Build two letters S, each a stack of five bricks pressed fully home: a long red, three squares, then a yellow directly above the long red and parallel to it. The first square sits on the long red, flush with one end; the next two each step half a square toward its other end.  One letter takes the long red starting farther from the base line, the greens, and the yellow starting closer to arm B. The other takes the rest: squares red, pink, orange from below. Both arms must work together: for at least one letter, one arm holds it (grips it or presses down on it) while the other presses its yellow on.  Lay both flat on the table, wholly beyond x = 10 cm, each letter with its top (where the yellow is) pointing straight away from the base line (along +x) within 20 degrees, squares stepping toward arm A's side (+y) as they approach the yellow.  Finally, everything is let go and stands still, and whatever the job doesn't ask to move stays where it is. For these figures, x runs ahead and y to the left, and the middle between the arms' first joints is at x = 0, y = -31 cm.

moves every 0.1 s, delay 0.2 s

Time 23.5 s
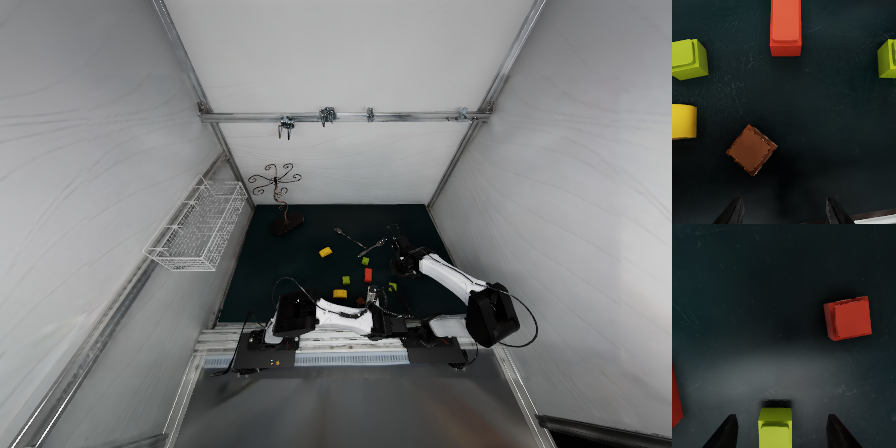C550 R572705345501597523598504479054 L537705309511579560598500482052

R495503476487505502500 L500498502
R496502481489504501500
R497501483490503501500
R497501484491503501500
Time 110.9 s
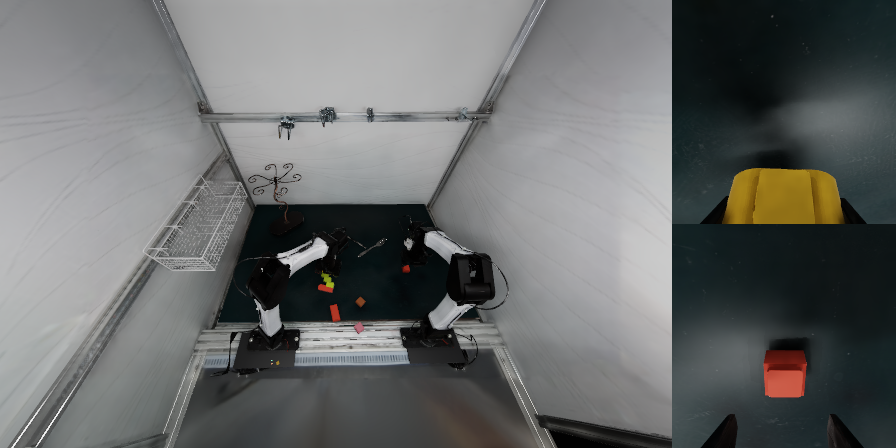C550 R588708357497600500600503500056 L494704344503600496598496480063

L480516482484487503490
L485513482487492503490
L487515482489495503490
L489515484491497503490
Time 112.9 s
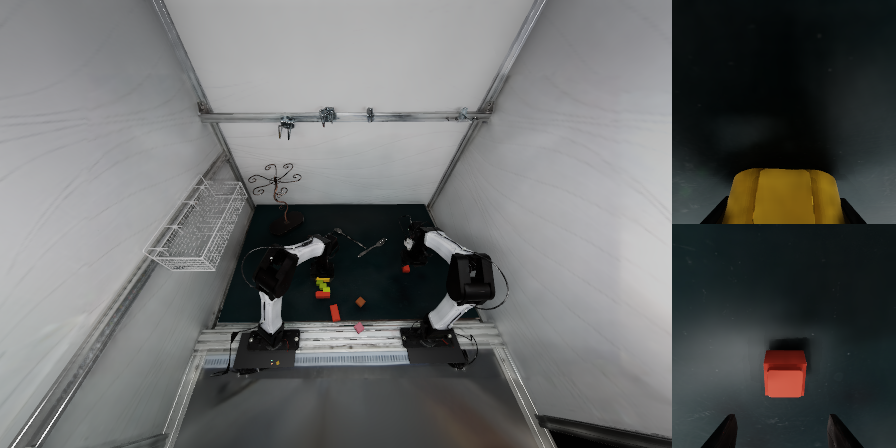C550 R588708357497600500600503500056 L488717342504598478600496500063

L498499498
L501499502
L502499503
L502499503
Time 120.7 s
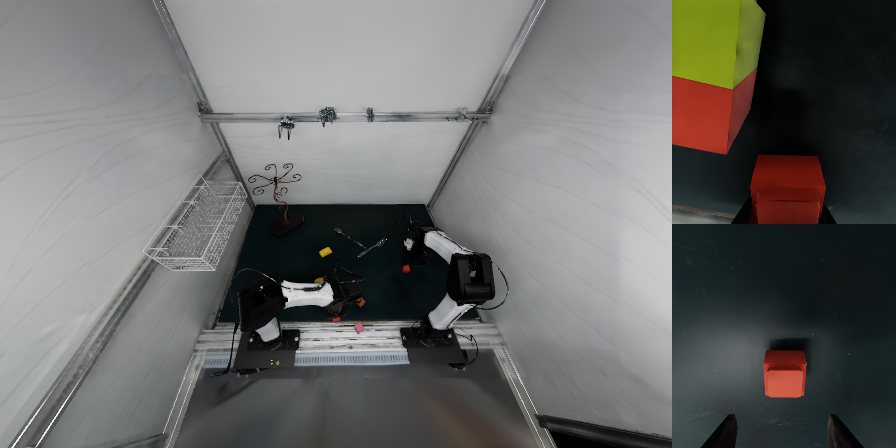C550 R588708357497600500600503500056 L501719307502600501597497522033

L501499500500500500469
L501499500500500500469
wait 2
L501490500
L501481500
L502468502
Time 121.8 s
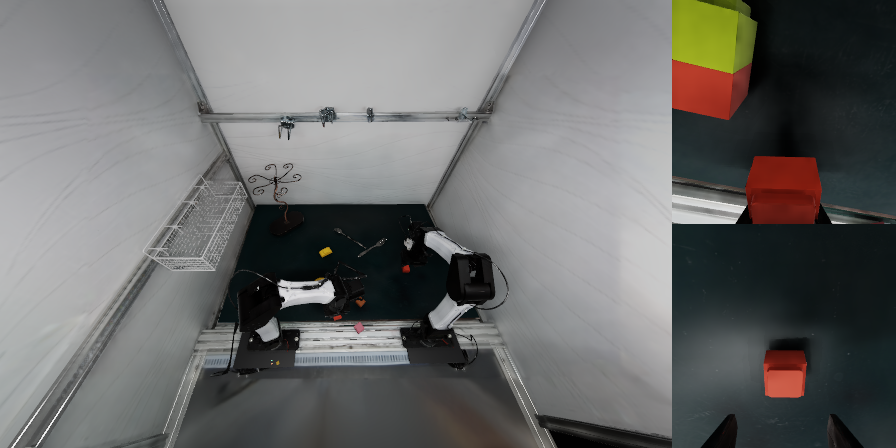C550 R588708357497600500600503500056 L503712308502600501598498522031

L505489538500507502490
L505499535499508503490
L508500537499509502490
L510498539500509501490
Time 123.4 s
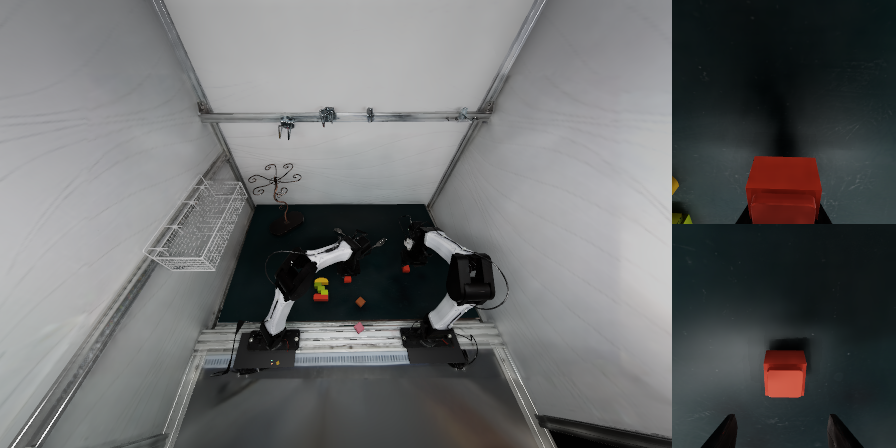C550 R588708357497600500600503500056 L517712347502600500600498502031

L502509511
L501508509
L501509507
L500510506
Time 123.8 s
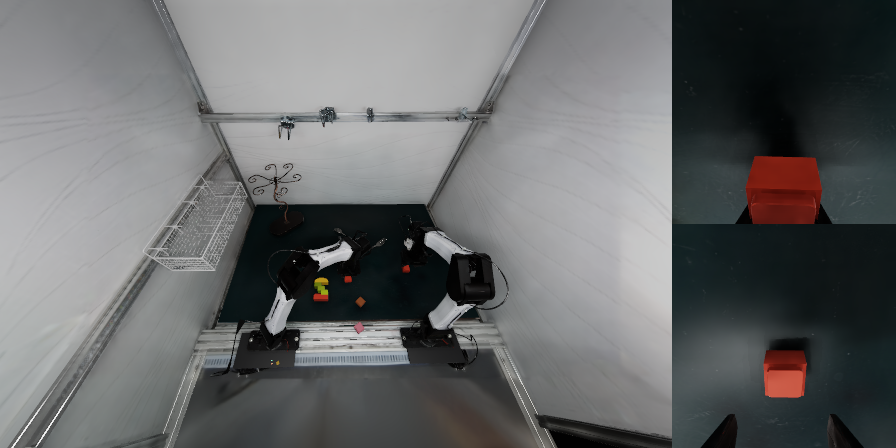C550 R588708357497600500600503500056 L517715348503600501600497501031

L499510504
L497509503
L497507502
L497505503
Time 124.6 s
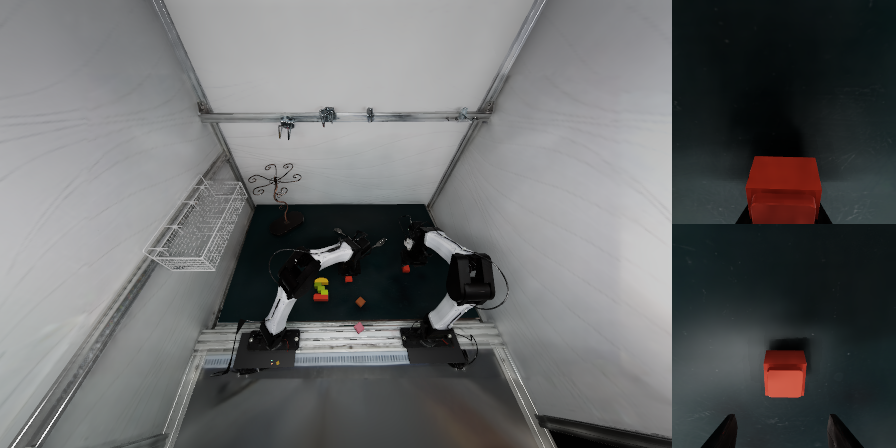C550 R588708357497600500600503500056 L518718349504600502600496501031

hold
hold
hold
hold
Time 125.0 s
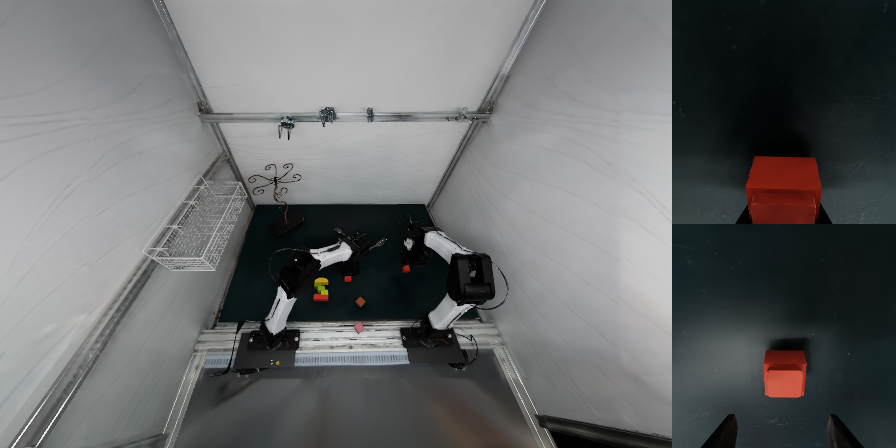C550 R588708357497600500600503500056 L518718350504600502600496501031

L499503499499501501490
L499505498
L499506498499500502490
L499505498
R500506501 L500503499499500501523
R501512502 L500502499499500501523
R501521502 L500492499499500501521
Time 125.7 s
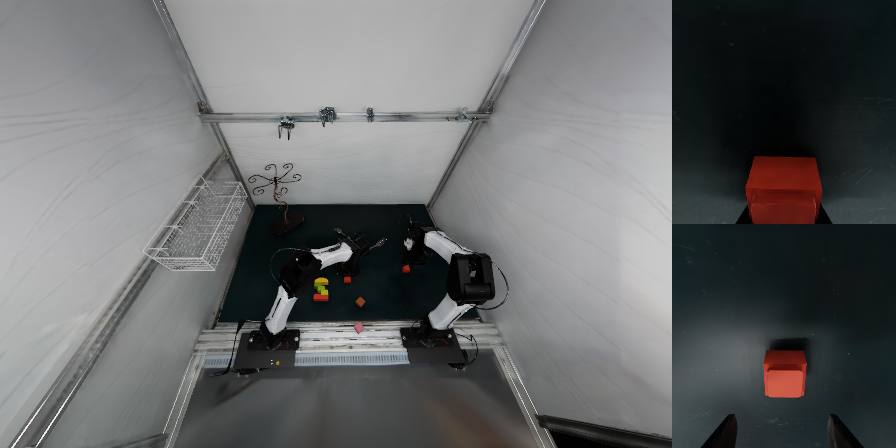C550 R588708357497600500600503500056 L517720350503600501600497501032

R502528500 L501480500
R502527499 L499464500
R502523501 L499452502
R501515502 L498456501
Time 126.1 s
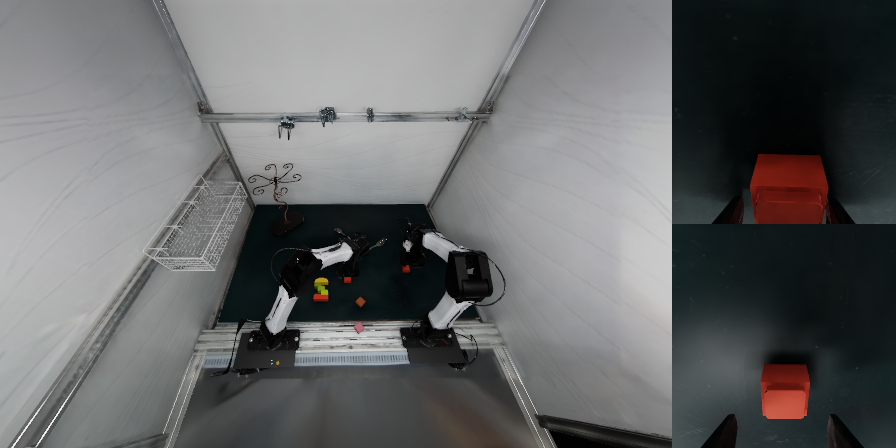C550 R588714357497600499600503500056 L517719349501600499600499501052

R502511502 L485457503
R502509500 L473458504
R501508499 L462464507502500498500
R501507497 L456472508503500498500
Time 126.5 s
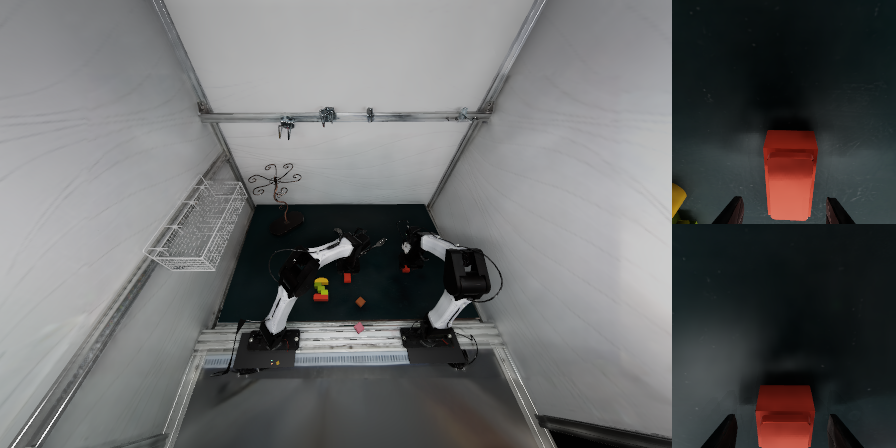C550 R588718358497600500600503500056 L515712350500600498600500501052

R502505497 L455483506
R501504496 L458489508503502499500
R501504496 L460490511504503498500
R502504496 L461489512505503497500
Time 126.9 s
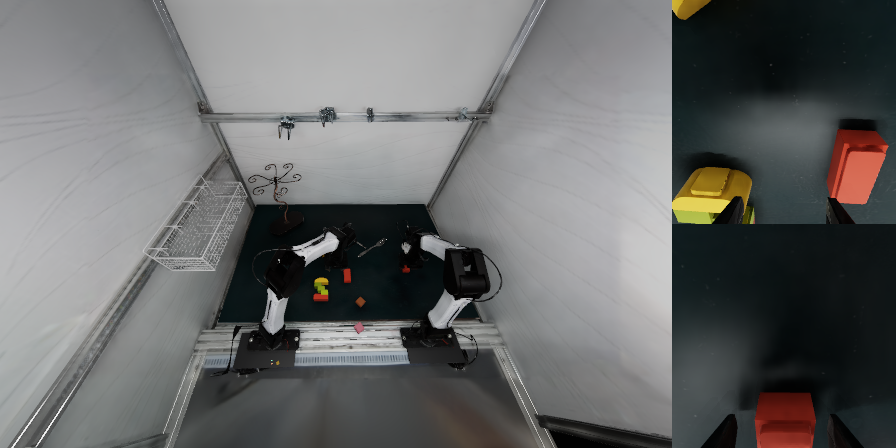C550 R588718358497600501600503500056 L501707353500600497600500504052

R501504496 L474487511506503497500
R501503497 L474487511506503497500
L471488512506504497500
L465490512506503498500
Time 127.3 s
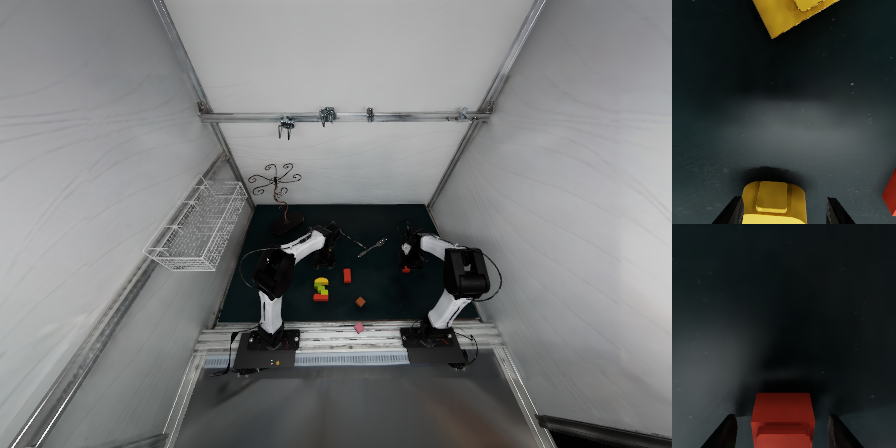C550 R589720357497600500600503500056 L487708355500600497600500504052

L463489514506502498500
L467489513506503498500
R500500500500500500460 L481488510506504498500
R500500500500500500460 L492488507505504498500
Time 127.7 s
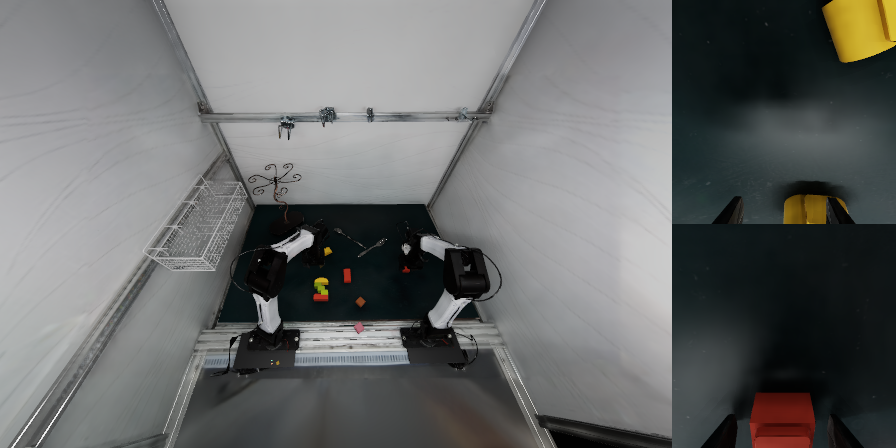C550 R589720357497600500600503500056 L476709358501600497600499504052

R500500500500501500462 L501487504505503499500
R500500500500501500470 L502487503505502499500
R500500500500501500470 L503487503505501499500
R500500500500501500470 L502487503505501499500
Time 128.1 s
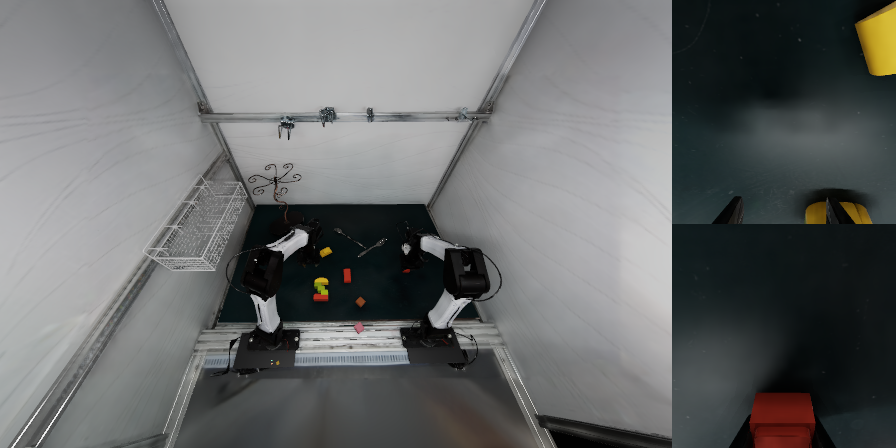C550 R589720357497600500600503500031 L472709359501600497600499502052

L502488503504501499500
L501492502503500499500
R500490500 L500497501
R500480500
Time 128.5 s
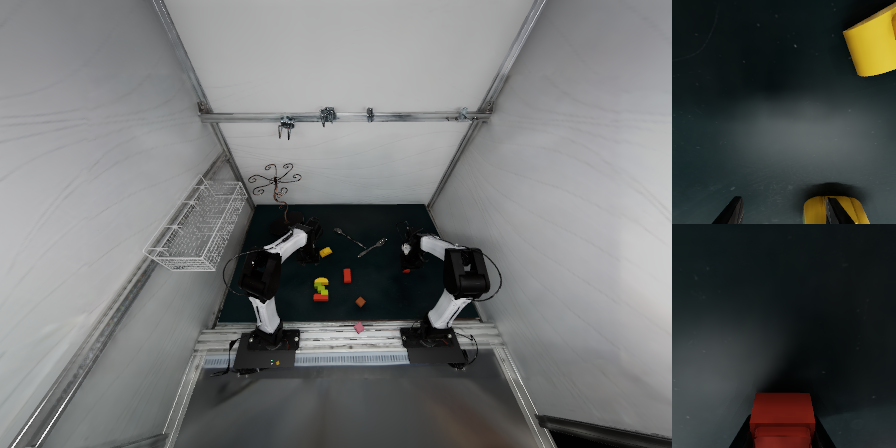C550 R589720357497600500600503500031 L472706360503600501600497502052

R497466501
R494453502
R494458503
R483463498
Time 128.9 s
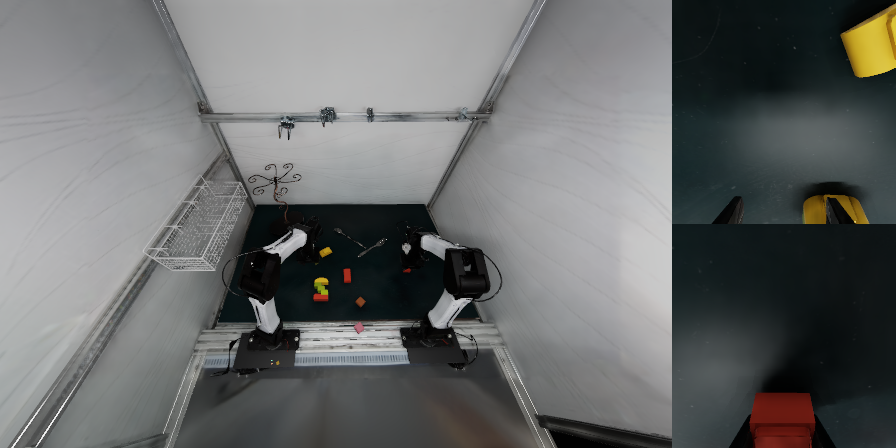C550 R589715357497600498600503500031 L472706360503600502600497502052

R470470492500499500490
R472476492
R468479494
R465482494503502501490
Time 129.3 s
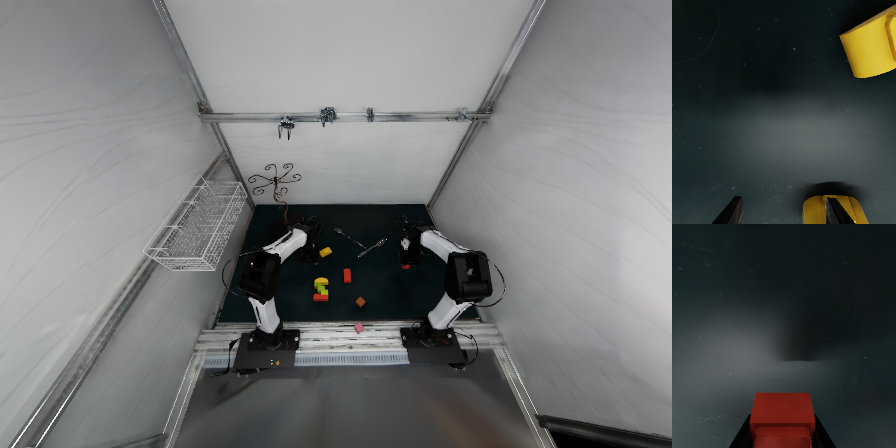C550 R582708357497600498600503502031 L472706360503600502600497502052

R458484494503502501490
R453484494504501502490
R454485496504502502490
R455486496504503502490
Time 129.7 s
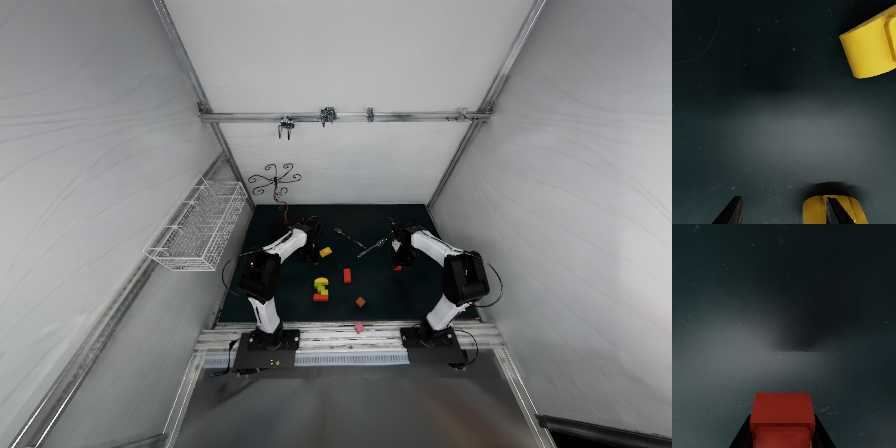C550 R570707354498600497600502504031 L472706360503600502600497502052

R468487499504504502490
R468489498503504502490
R464491497502503501490
R456492497502502501490
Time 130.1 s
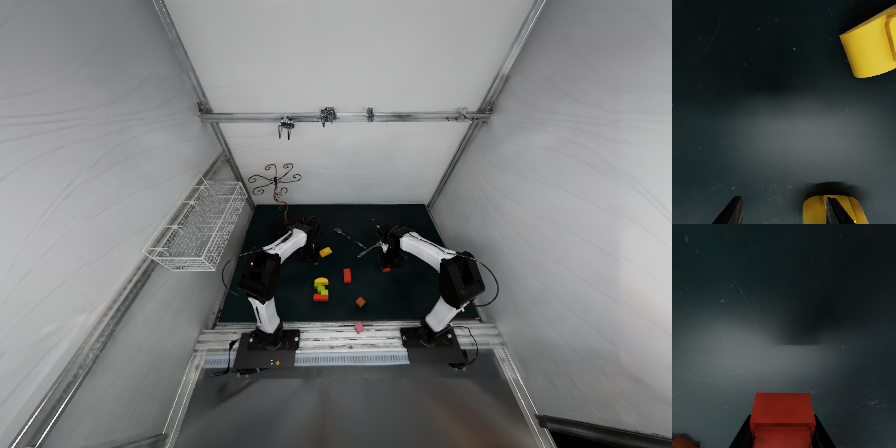C550 R559705352497600500600503505031 L472706360503600502600497502052

R465493497
R468494496
R466493496501503501490
R457492497501503501490
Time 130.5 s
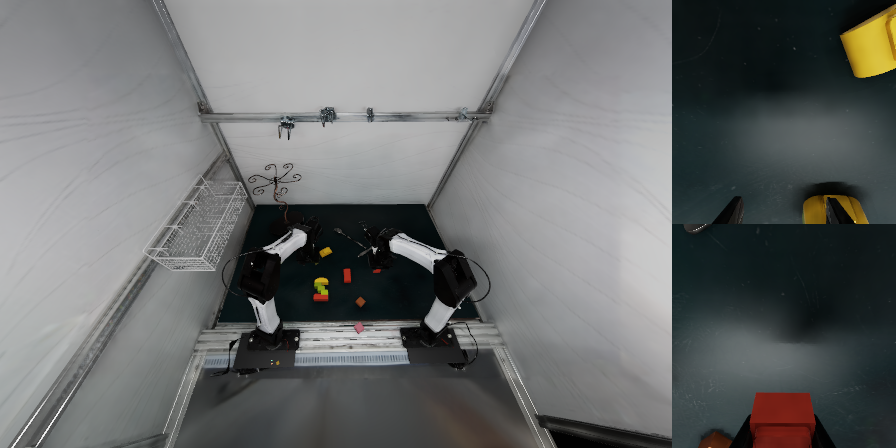C550 R547705350496600500600504505031 L472706360503600502600497502052

R466493496
R467494495501502501490
R466494494
R458494495
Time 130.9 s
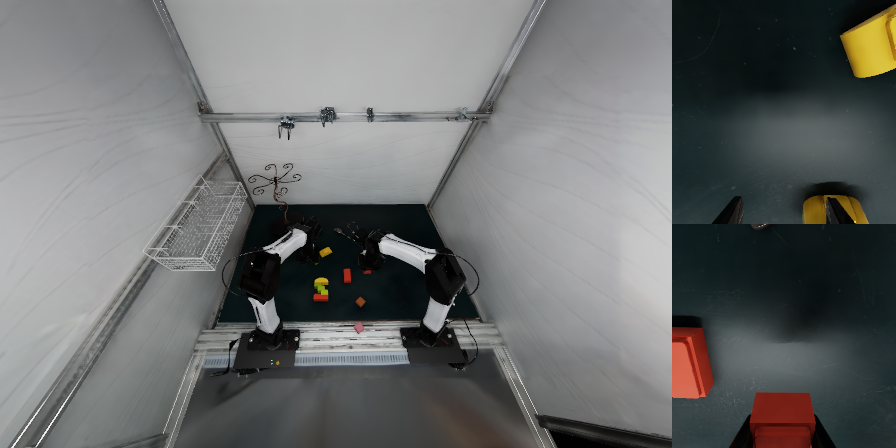C550 R535705348495600501600504506031 L472706360503600502600497502052

R466494495
R472497494501501501490
R478500495
R476501497
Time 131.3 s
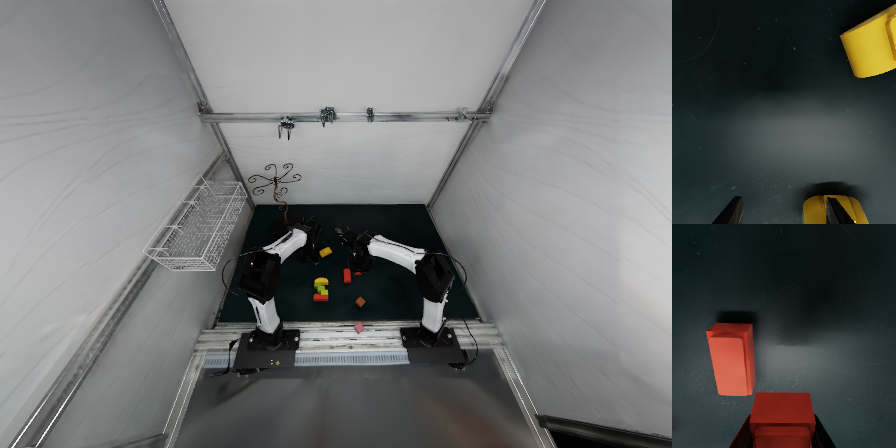C550 R525705347495600501600505506031 L472706360503600502600497502052

R475501497
R479499497
R484499499
R487500501
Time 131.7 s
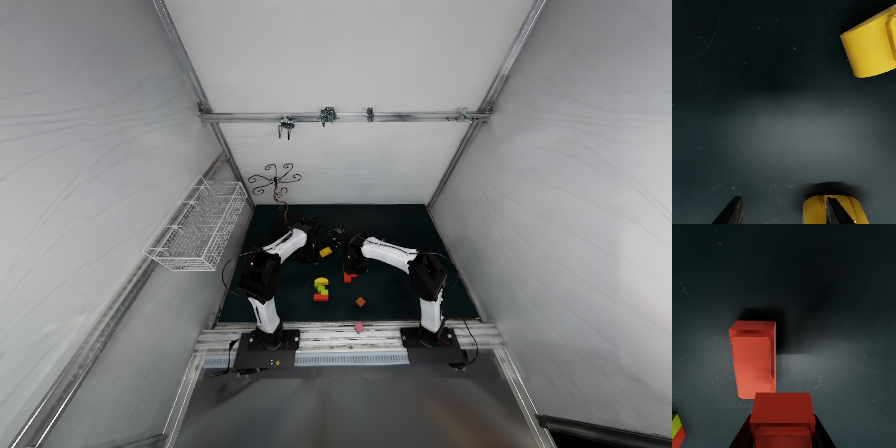C550 R519707345495600500600505506031 L472706360503600502600497502052

R488502501
R487502502
R487502501503500502490
R487502501502500502490
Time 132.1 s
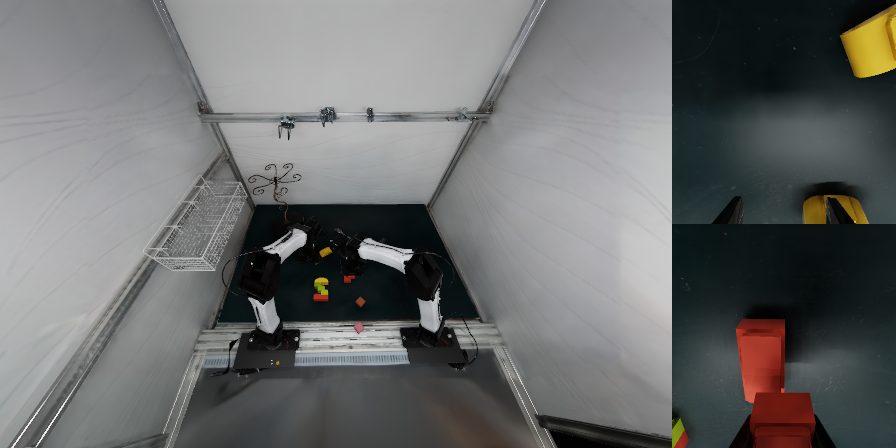C550 R518709344496600499600504505031 L472706360503600502600497502053

R489500501
R492499501
R493497501
R493496501
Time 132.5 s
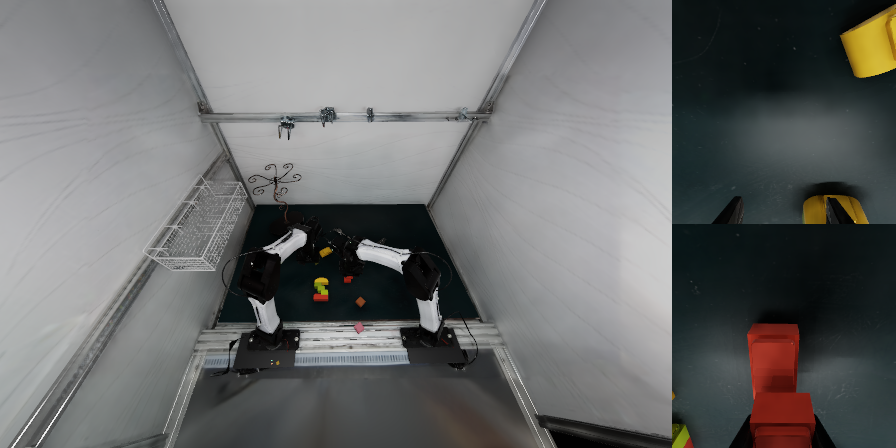C550 R516711345495600500600505505031 L472706360503600502600497502053

R493496501
R495497501
R498499501
hold
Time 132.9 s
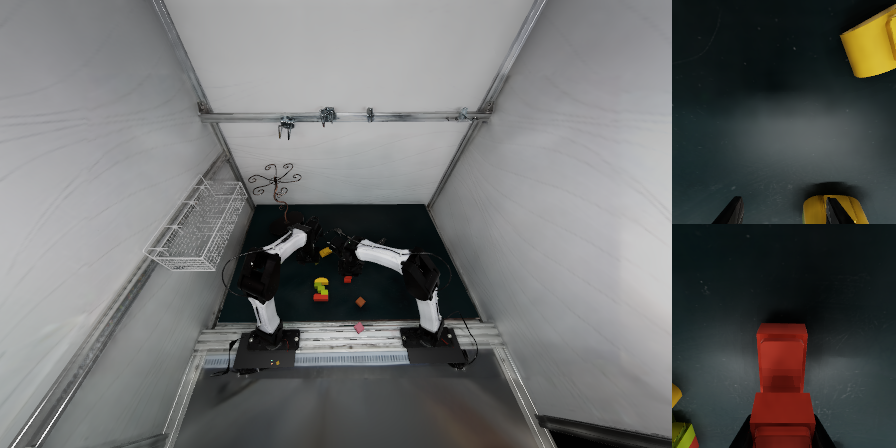C550 R514710345494600501600506505031 L472706360503600502600497502053

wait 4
R500502499
R500505498
R500507498
R501509498
R503509497
R504509496
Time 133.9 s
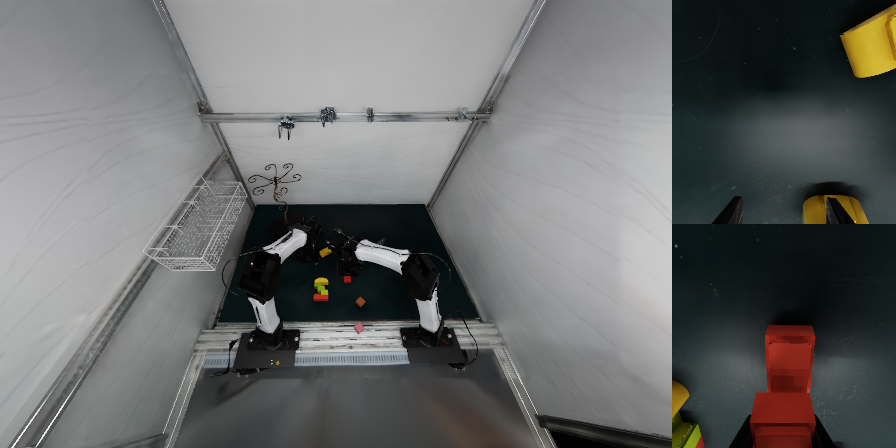C550 R513710345493600502600507505031 L472706360503600502600497502053

R505508496499500497490
R505507496
R505506496
R504505496
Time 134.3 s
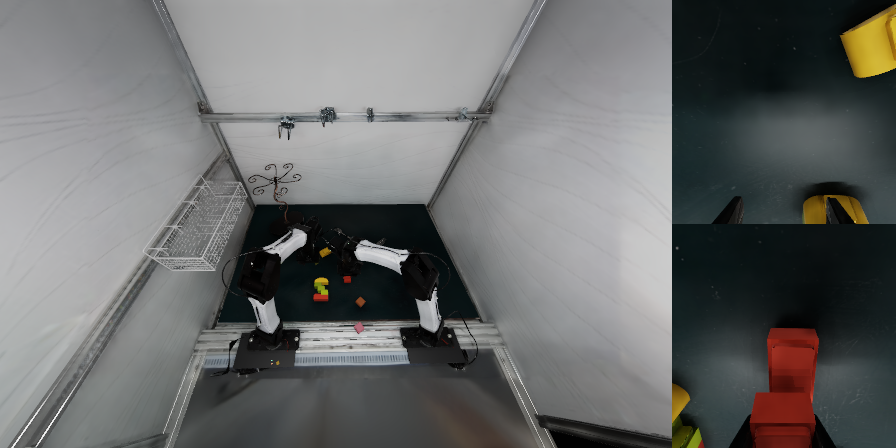C550 R513711345493600502600507504031 L472706360503600502600497502053

R504504496
R503503497
R502502498
hold
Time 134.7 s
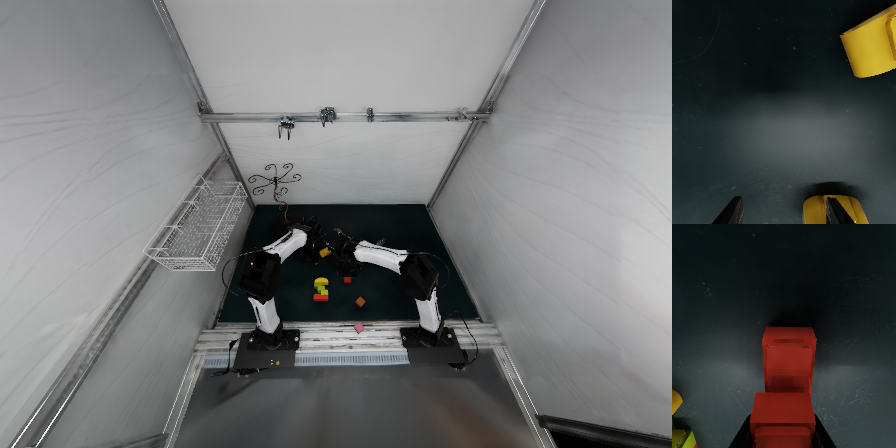C550 R513712344495600502600505505031 L472706360503600502600497502053

hold
hold
hold
R500501500
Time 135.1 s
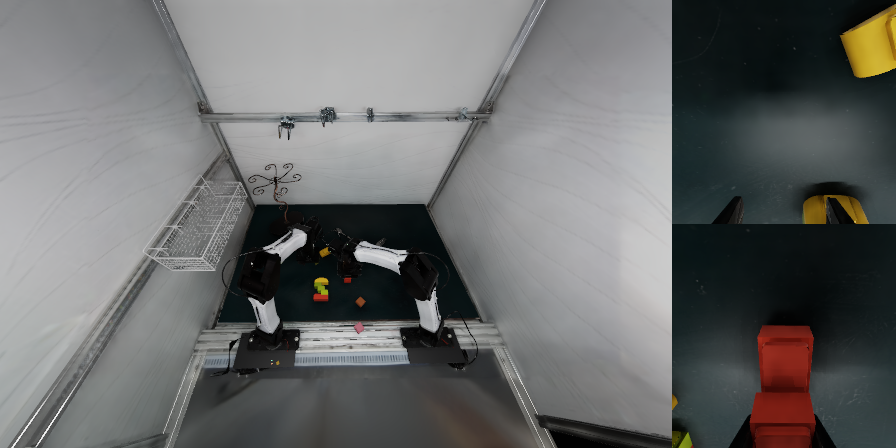C550 R514712344495600501600504505031 L472706360503600502600497502053

R500503500499500500490
R501505500
R501506499499500499490
R501507499498500498490
R501508499
R501506500
R500506500
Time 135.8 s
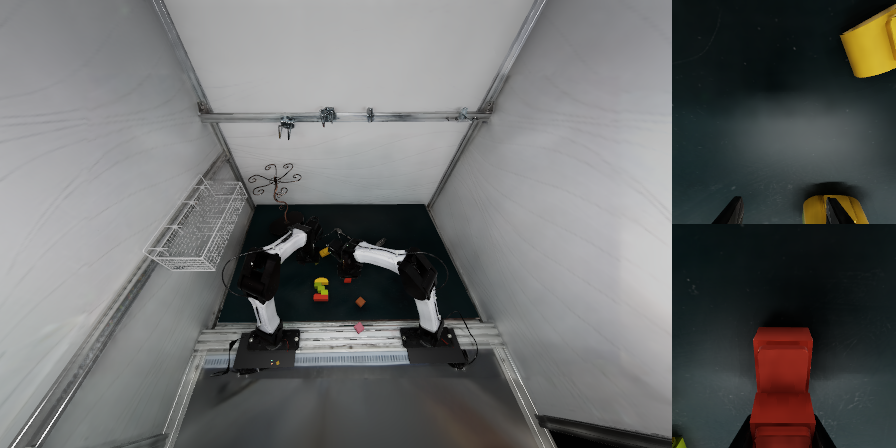C550 R514714344496600501600504504031 L472706360503600502600497502053

R501506500
R501506500
R500506500
R501506500
R501506500
R501506499
R501508500
R500510500500500500490
R500513500
R501516500
R501517500
R500516500
R501513499
R501513500
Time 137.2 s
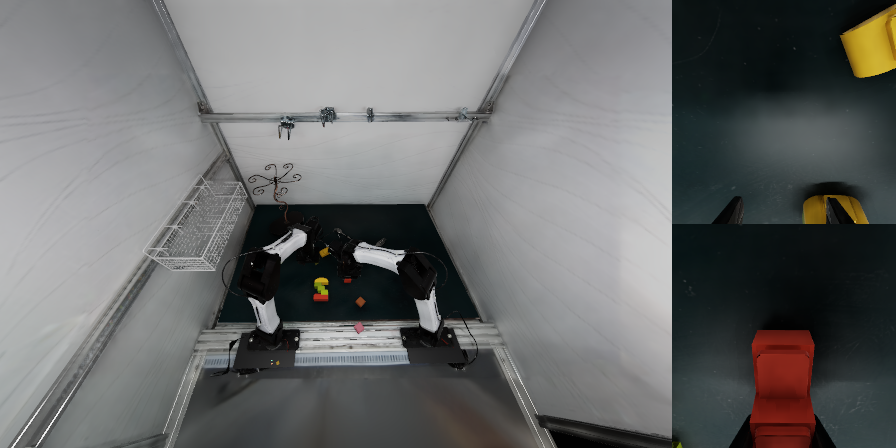C550 R514715344496600501600504504031 L472706360503600502600497502053

R501513500
R501513499
R501513499
R501513500
R501513500
R501513500
R501513499
R501513499
R501513500
R501513500
R501509500
R500505500
R500502500
R500500500
R500500500500500500526
R500500500500500500526
R500500501500500500523
R499496501
R499492502
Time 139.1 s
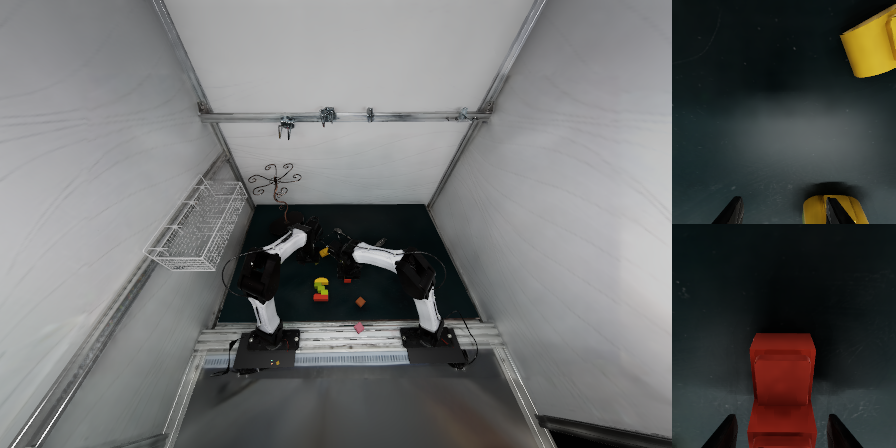C550 R514717344497600500600502504055 L472706360503600502600497502053

R499492502
R499483502
R499473501
R499459500
R498445499502499503500
R501445487502496503500
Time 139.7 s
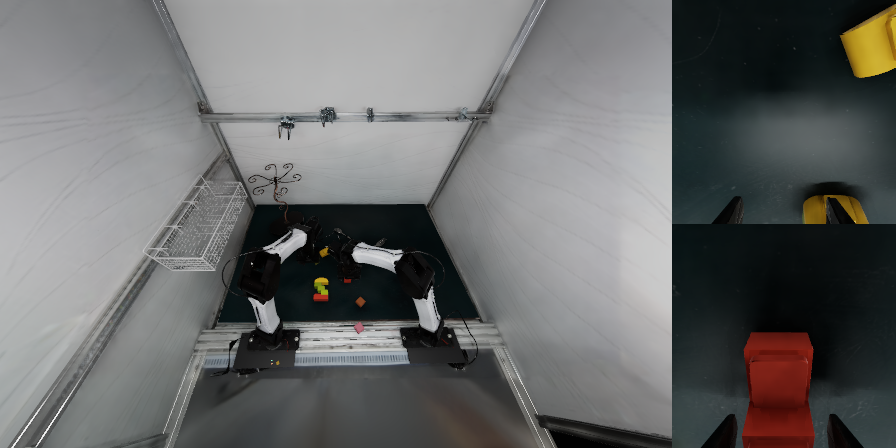C550 R514716344498600499600502504055 L472706360503600502600497502053

R505452474501492502500
R509471460500488500500
R512487453499486499500
R514498454499486498500
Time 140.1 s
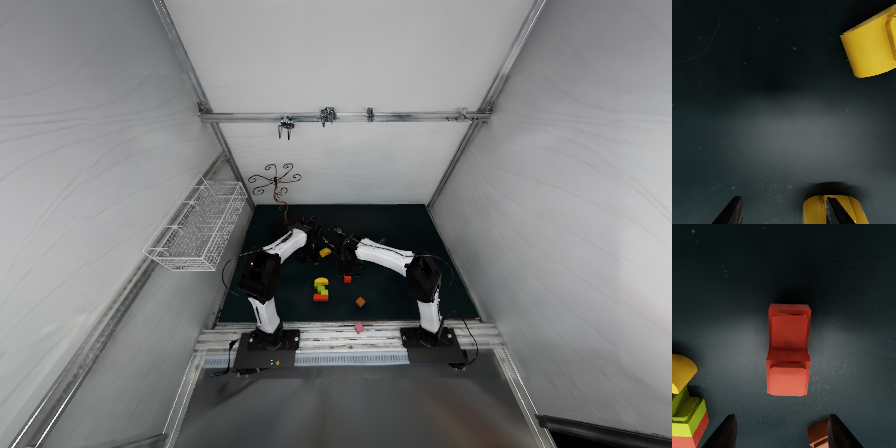C550 R513703341495600502600505508055 L472706360503600502600497502053

R510500457500485500500
R506498461501485503500
R504498460502485504500
R501495474502489504500
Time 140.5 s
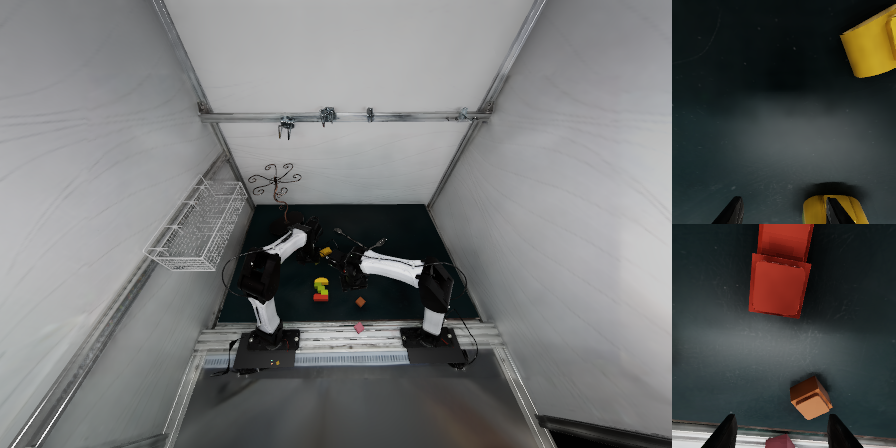C550 R519704323500600498597500524055 L472706360503600502600497502053

R500497474502489504500
R501499471501488504500
R505502463501486503500
R502498472501489503500
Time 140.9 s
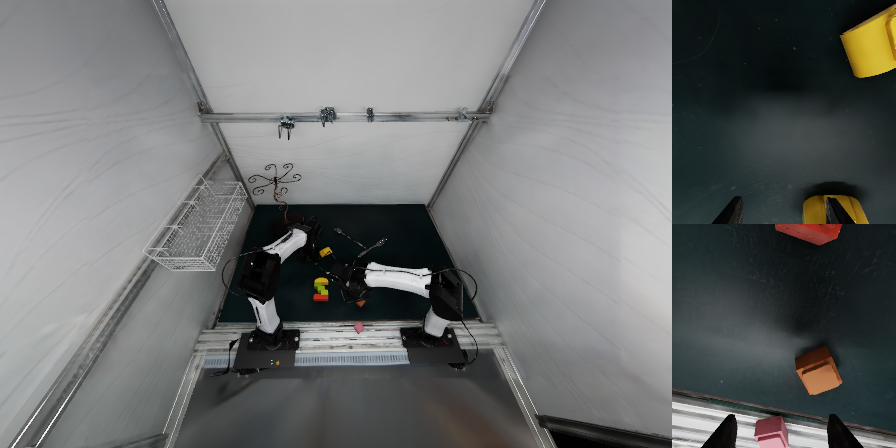C550 R520705314499600498594501533056 L472706360503600502600497502053

R500497475501490504500
R500498476501491504500
R503499474500491503500
R502498475500491503500
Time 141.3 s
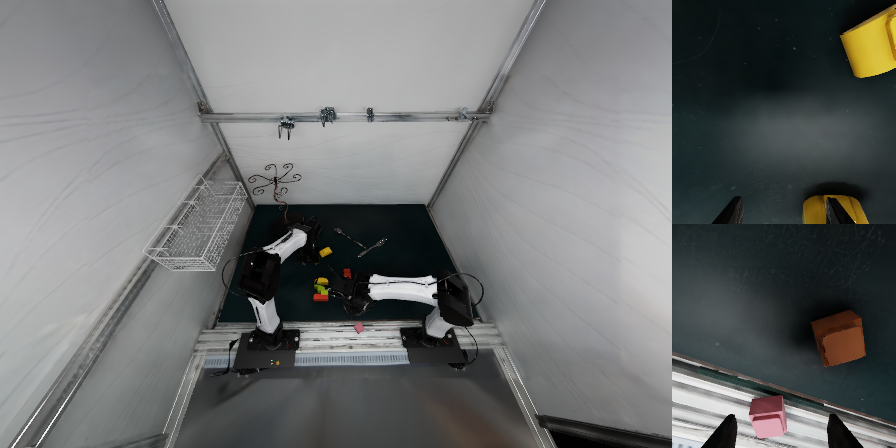C550 R522707304500600498590501544056 L472706360503600502600497502053

R500496483500494504500
R500496487500496504500
R500496488500497503500
R500496488500497503500
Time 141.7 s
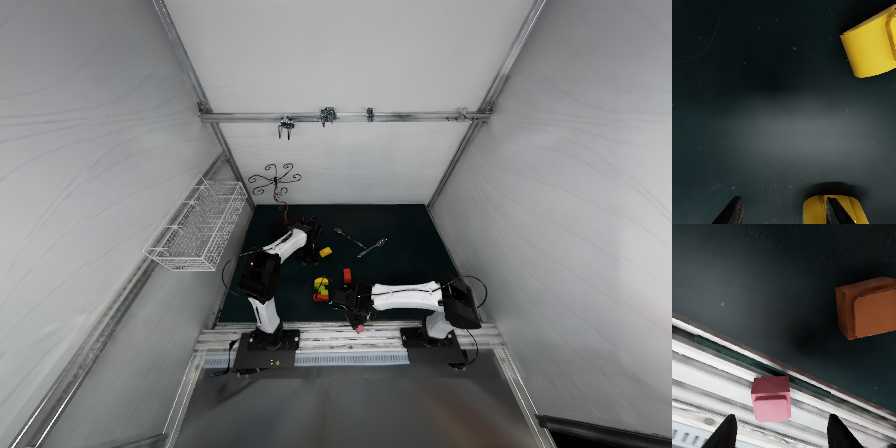C550 R523709296500600498585501553056 L472706360503600502600497502053

R500496489500497503500
R500496490500498503500
R500495490500498503500
R500496490500498503500
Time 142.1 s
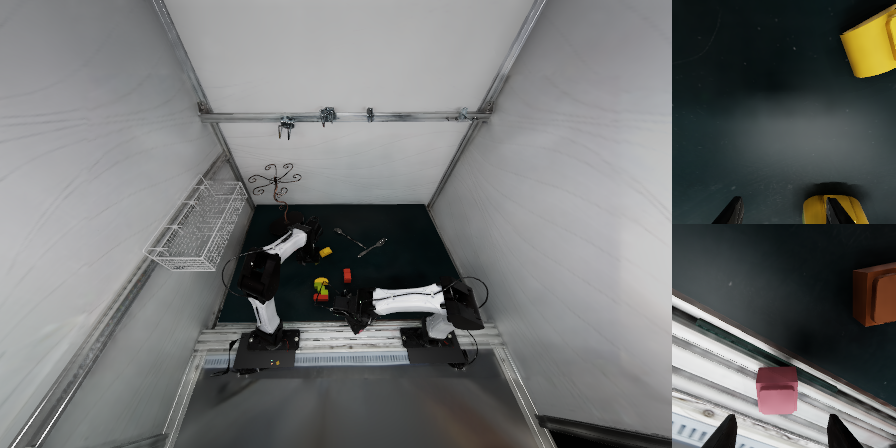C550 R524709293500600498583501556056 L472706360503600502600497502053

R500495493500499503500
R499495496
R499494499
R499494499
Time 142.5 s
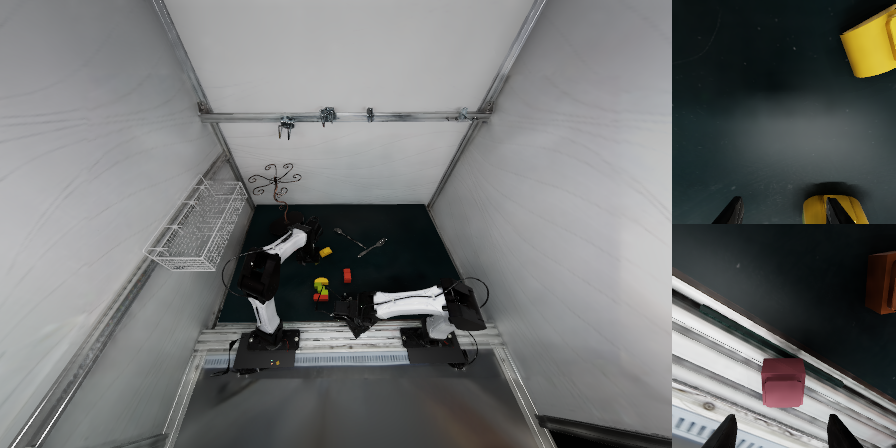C550 R524710290500600498581501558056 L472706360503600502600497502053

R499494499
R499494499
R499495499
R500497499
hold
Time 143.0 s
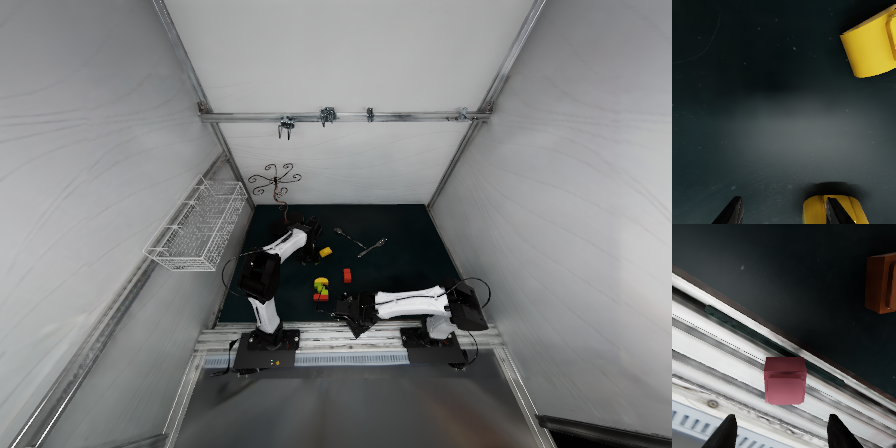C550 R524708290498600499582503558056 L472706360503600502600497502053

hold
hold
R501506499
R502512499
R502520500
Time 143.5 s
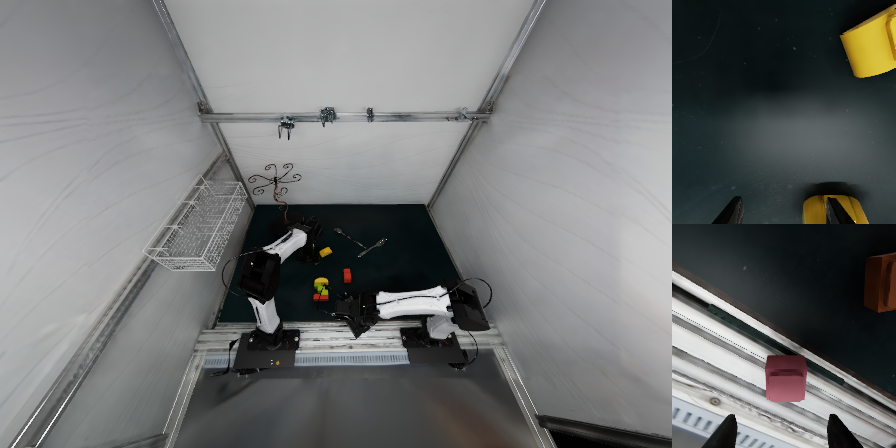C550 R524708290498600499582503558056 L472706360503600502600497502053

R500524500
R497524500
R496523501
R495519501
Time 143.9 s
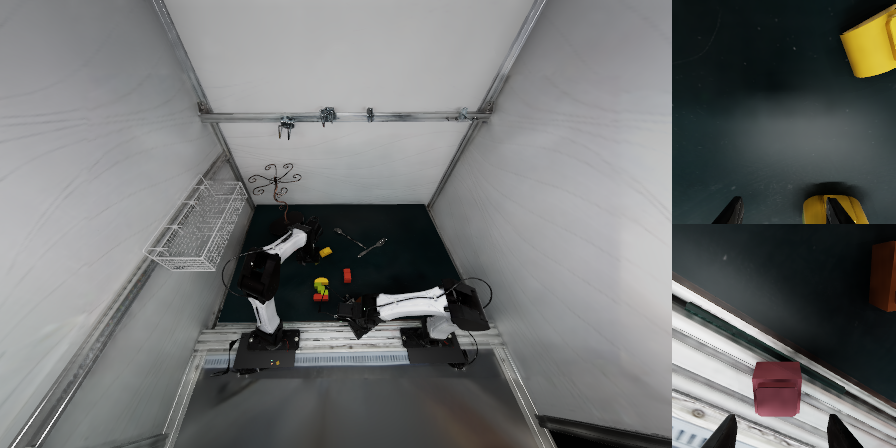C550 R526714290498600499582502558056 L472706360503600502600497502053

R495515501
R496510500
R497508500
R499506500
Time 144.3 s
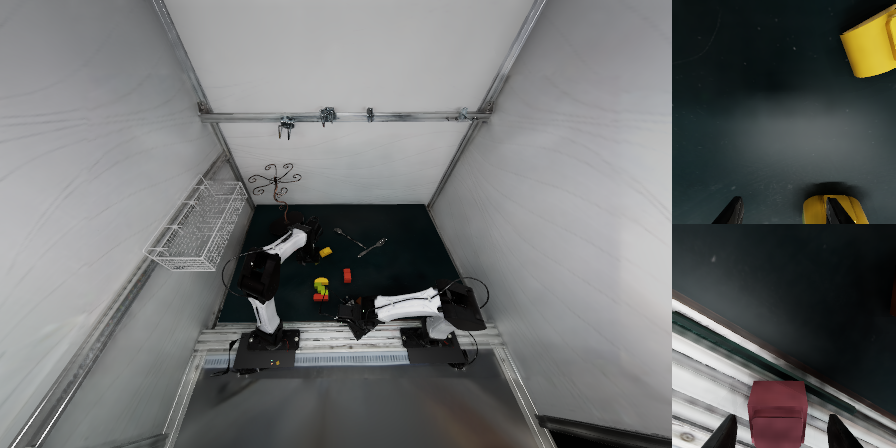C550 R525718290497600499582503558056 L472706360503600502600497502053

R501506500
R501506500
R501506500
R501505500
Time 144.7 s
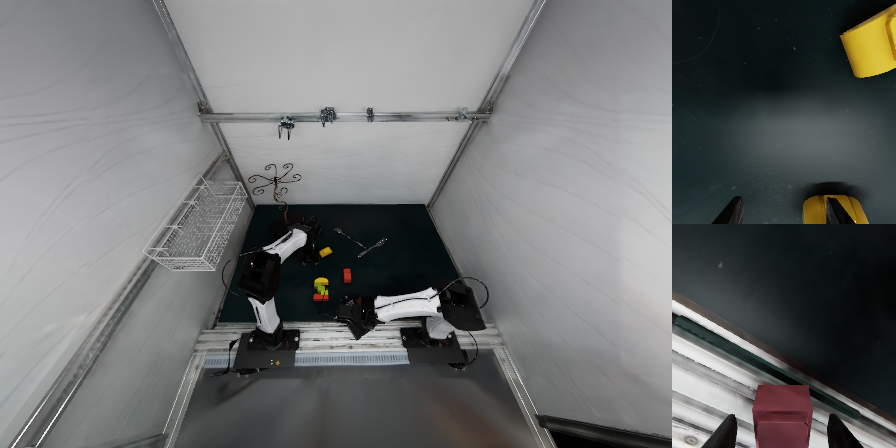C550 R524718290496600499582504558056 L472706360503600502600497502053

R501503500
R500501500500500500460
R500500500500500500460
R500500500500500500462
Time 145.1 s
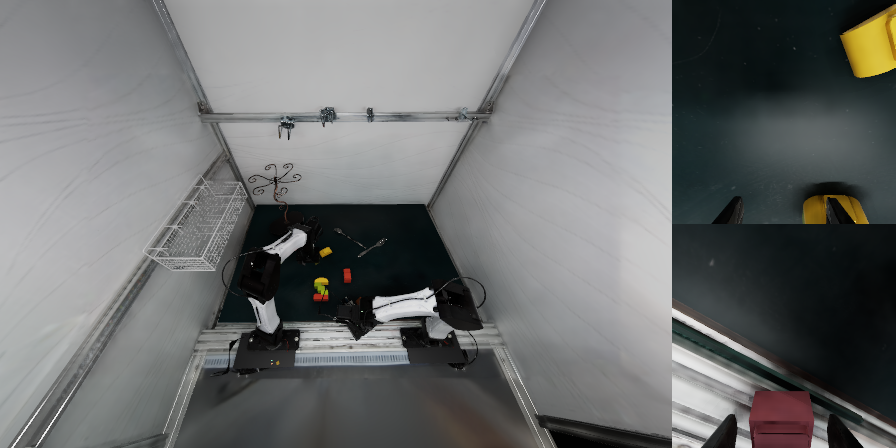C550 R525719290497600499582503558047 L472706360503600502600497502053

R502500501500500499470
R502500500500500499470
R501500500500500499470
R501500500
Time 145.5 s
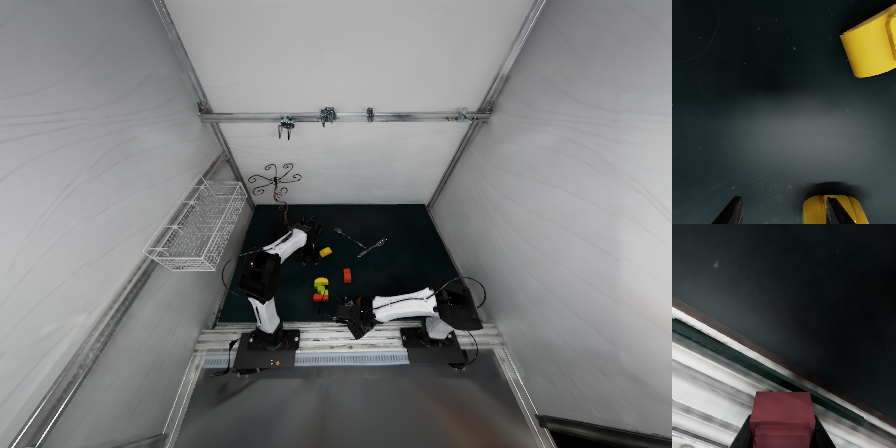C550 R524719290497600498582504558031 L472706360503600502600497502053

hold
R501490500
R501480500
R500464504500501500490
R495451509501502502490
R492452521501505504490
R494459532501509503490
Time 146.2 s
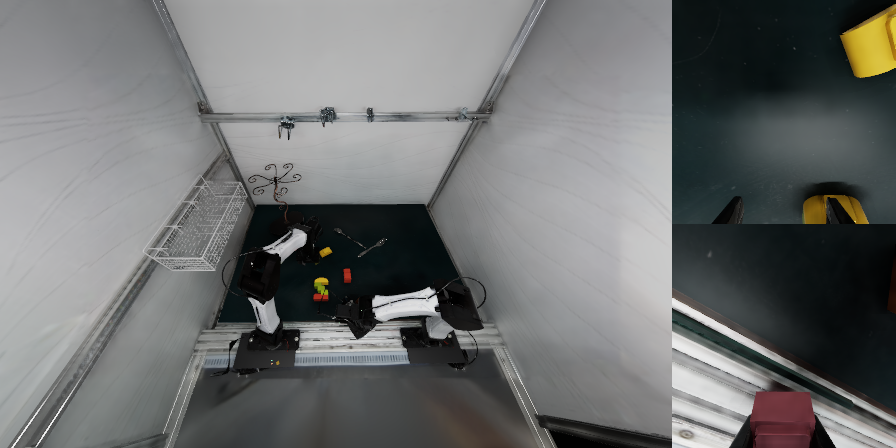C550 R525714290500600498582501557031 L472706360503600502600497502053

R498473531500508501490
R498481533500508500490
R495487536500508500490
R491490542500509501490
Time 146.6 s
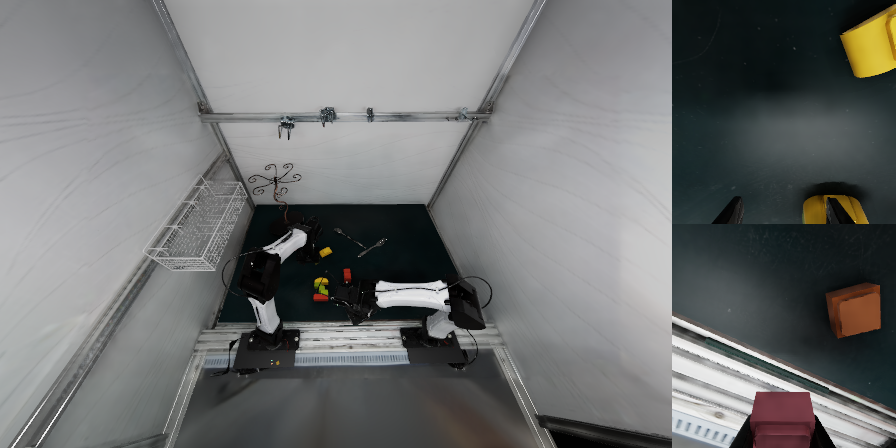C550 R523704299497600499587503548031 L472706360503600502600497502053

R492492532501507502490
R491492532501506502490
R491491535501507502490
R487490543501509503490
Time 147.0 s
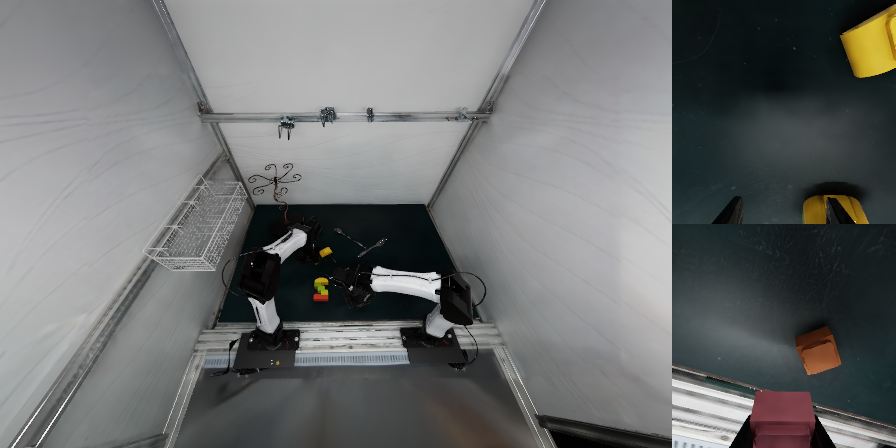C550 R521703312498600499593503537031 L472706360503600502600497502053

R491491535501508503490
R491491533501507502490
R491492535501508502490
R488492542501510502490
